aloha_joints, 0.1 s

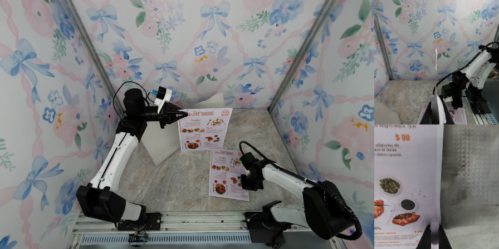R joints 20 73 32 -51 0 28, 151 -249 15, -4 -1 -100, -13 -99 1, 8. L joints -11 82 86 -4 79 0, 294 79 454, -1 -100 0, -100 1 2, 8. Camera -116 64 885, 64 1 -77, -1 -100 -2
[-0.195, 1.433, 1.493, -0.068, 1.376, -0.003, 0.09, 0.358, 1.282, 0.566, -0.890, -0.004, 0.481, 0.09]

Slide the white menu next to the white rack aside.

[-0.195, 1.433, 1.493, -0.068, 1.376, -0.003, 0.00, 0.319, 1.341, 0.629, -0.867, 0.002, 0.195, 0.00]
